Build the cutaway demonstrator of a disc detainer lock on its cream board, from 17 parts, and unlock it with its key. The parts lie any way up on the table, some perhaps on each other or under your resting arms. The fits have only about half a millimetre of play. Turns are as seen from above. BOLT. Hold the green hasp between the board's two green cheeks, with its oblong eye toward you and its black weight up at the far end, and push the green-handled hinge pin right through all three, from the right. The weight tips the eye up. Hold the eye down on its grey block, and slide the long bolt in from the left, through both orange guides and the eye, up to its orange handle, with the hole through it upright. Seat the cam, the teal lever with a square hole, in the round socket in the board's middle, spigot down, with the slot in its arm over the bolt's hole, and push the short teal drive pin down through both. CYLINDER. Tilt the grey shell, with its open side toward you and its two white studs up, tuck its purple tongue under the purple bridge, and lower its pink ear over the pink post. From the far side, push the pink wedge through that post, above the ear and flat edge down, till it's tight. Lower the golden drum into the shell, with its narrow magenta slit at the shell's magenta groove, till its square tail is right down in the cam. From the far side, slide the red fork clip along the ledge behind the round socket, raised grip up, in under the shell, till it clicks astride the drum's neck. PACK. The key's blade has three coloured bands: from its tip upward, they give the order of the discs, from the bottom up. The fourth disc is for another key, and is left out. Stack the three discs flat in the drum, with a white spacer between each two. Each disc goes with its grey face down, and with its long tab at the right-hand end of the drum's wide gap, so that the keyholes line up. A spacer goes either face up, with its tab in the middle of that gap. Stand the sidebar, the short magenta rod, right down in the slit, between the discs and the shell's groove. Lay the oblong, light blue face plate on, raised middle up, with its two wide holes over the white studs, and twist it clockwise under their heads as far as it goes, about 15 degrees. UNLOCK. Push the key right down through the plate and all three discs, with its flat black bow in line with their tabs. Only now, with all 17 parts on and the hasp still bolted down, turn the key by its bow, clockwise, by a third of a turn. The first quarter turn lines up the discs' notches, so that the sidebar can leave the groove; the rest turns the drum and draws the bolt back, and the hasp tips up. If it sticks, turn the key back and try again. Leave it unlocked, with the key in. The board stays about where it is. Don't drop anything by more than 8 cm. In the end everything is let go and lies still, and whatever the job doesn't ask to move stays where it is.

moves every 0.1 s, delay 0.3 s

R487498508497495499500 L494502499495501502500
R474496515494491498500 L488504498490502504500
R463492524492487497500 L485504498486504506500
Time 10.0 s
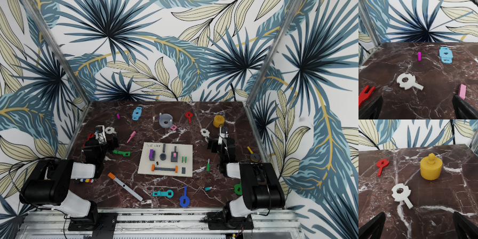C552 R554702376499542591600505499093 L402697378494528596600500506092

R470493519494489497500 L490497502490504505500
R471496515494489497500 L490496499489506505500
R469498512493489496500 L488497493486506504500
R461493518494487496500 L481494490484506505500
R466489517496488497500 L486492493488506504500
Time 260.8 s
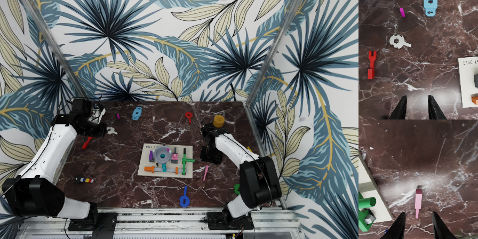C552 R538707340500600501597500475037 L406673364507589545599497490028

L487493461507507497500
L490494460508508498500
L493495461509508498500
L500495472508508498500
L502496478508507499500
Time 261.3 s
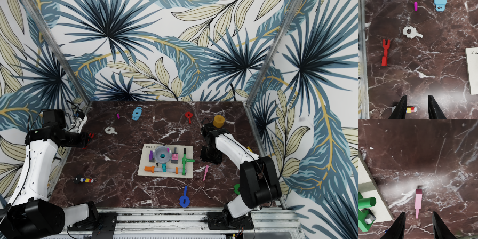C552 R538707340500600501597500475037 L393670350508586550600496492028

L503497483507505500500
L501497483507503500500
L501495485508503501500
L503496487507503500500
L505497490506504500500
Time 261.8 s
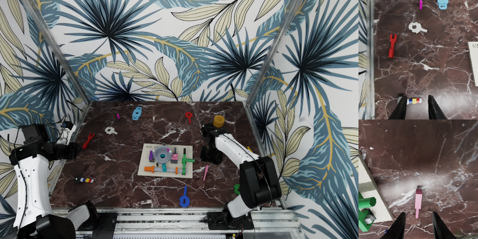C552 R538707340500600501597501475037 L387669340507582556600497492028

L505497492506504500500
L505498492505503500500
L505498492505503500500
L505497493505503500500
L507498495505504499500
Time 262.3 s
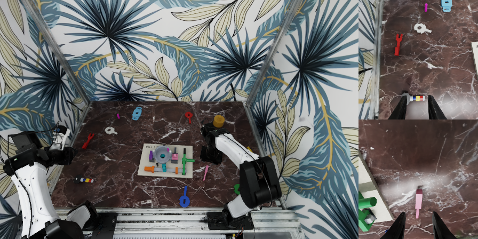C552 R538707340499600501597501475037 L384668335504579561600499495028

L509499497504505499500
L510499498503505499500
L510499499503505499500
L509499499503504499500
L509498499503504499500
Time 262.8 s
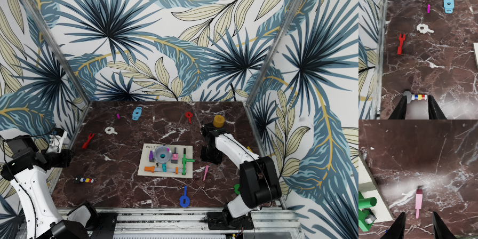C552 R538707340499600501597501475037 L383668333503578563600499496028

L507498500503503499500
L505499500
L502500500
hold
hold
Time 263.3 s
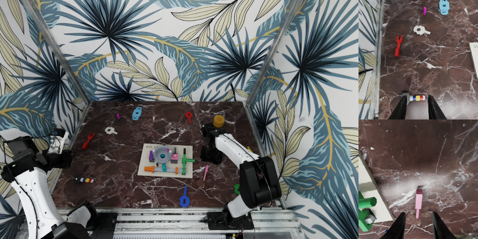C552 R538707340499600501597501475037 L385667333505576564600499493028

hold
hold
R503503497498500499507
R505506495497501499508
R505519496498504499500
R504528498499506500500
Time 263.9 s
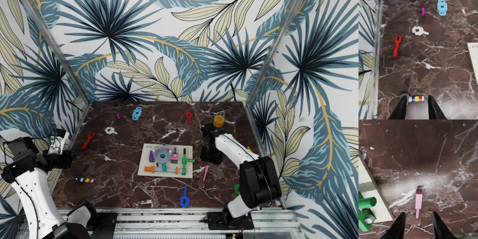C552 R538707340499600501597501475039 L386667333506576565600498492028

R503532502500507500500
R501525507502506500500
R499518510503505501500
R499515509503503501500
R500515505
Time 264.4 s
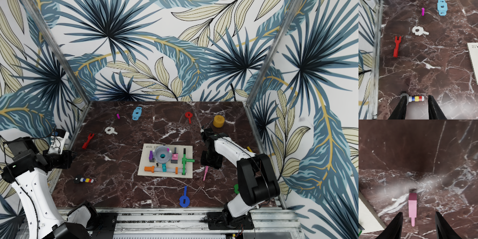C552 R539715337501600497596499471045 L386667333506576565600498492028

R501515501
R502513500499502500500
R501508502
R499502506501501500500
R496498509502500500500
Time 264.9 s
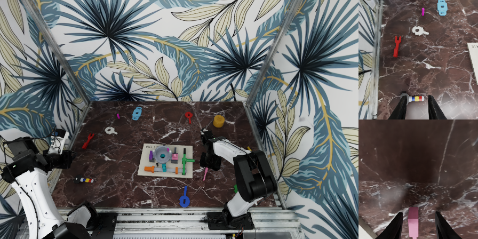C552 R539721338500600499595500469045 L386667333506576565600498492028

R497498509
R497498509
R498498509
R498498508
R498498508
R499498508
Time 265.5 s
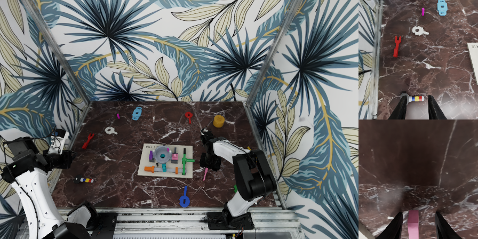C552 R539721338500600499595500468045 L386667333506576565600498492028

R499498507
R500499504
hold
hold
hold
R500498502501500500460 L503486505494499501500
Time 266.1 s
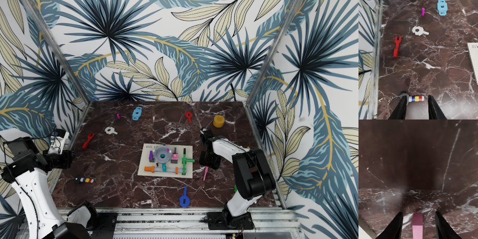C552 R538721340499600501595501468045 L386667333506576565600498492028

R500497504502500500460 L506473509489499501500
R499496507502500500477 L509462512485498502500
R499496506502500500490 L514477515481497503500
R500497504502500500490 L521492515479497504500
R501499501501500500490 L520502513481497505500
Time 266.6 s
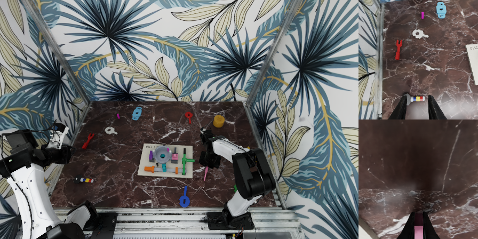C552 R538721341499600501595501468011 L387659336505577563600501490028

L517512511485496508500
L515522511487496509500
L519530513489497509500
L512527512491497508500
R501489495499499499490 L515527513494497509500
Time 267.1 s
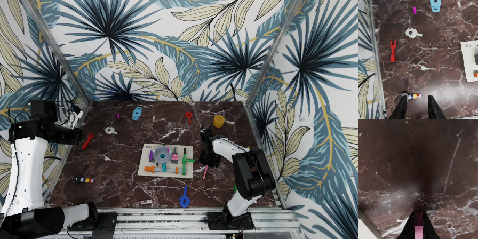C552 R538720342499600503595502468011 L396655347503588547599504485028

R501479490498499499490 L519525514496498510500
R502468487497499499490 L526528515497500511500
R501469489497499499490 L519524513497499510500
R496472498497498499490 L519523511499498511500
R492476504496497498490 L523523509501499512500
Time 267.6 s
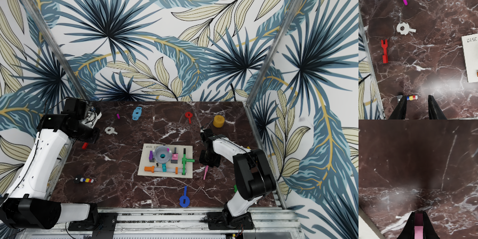C552 R538718341499600501595501468011 L407665352497592538597512480028

R488476510496496498490 L530525508501501513500
R490483508496496498490 L522522507501500511500
R488486509495496498490 L522520506503499511500
R486487511495496498490 L524520502505499512500
R481484517497495498490 L532522500505501513500
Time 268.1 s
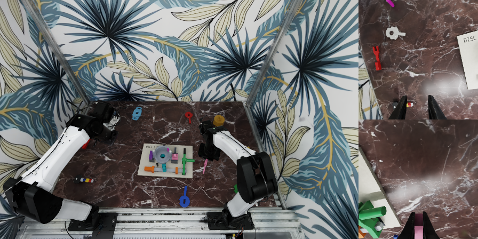C552 R535706346499600503595502470011 L420673356489592537594522473028

R484487513498495498490 L524520500504500511500
R483489512497495498490 L522518499506500511500
R481490513497495498490 L523517496508501511500
R476490518497494498490 L531518493509503512500
R480492512498495499490 L524516495508501510500
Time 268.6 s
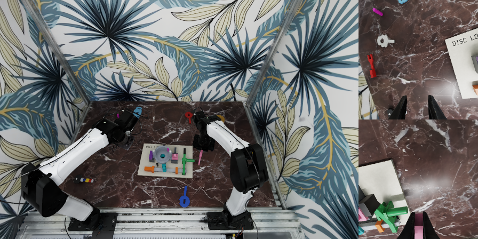C552 R529700354499600503597501475011 L433681356482589541589533469028

R479496511498495498490 L522515494510501510500
R478498512497495498490 L522514491512501510500
R472499518498494498490 L529515487513504510500
R476501514498495499490 L522513489511502509500
R477505510498495498490 L520512488512502508500
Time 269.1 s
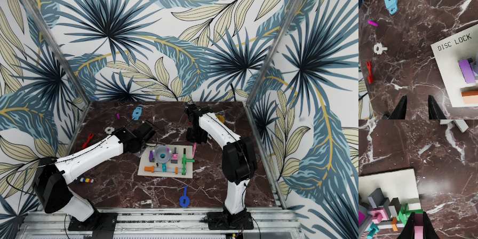C552 R520696363499600504598501481011 L446686353477584550584543466028

R475508509498495498490 L521510486514503507500
R470510513498494498490 L526512480515505508500
R475510510498495498490 L520510484513504507500
R477513508498495498490 L515508484512504506500
R480515505498496498490 L510506484511504506500
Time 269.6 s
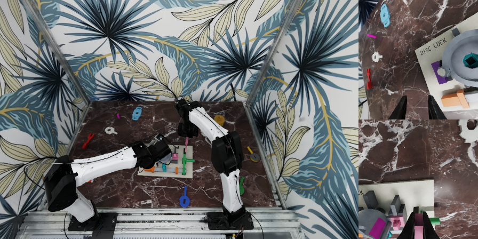C552 R509697371499600505599501487011 L460691346478576561578552464028

R479515506498496499490 L510506482510505506500
R480515505498496499490 L508507483509505506500
R483513503499496499490 L504506487508504506500
R487510502499497499490 L501504490507503506500
R491510497499498499490 L498502494506501506500
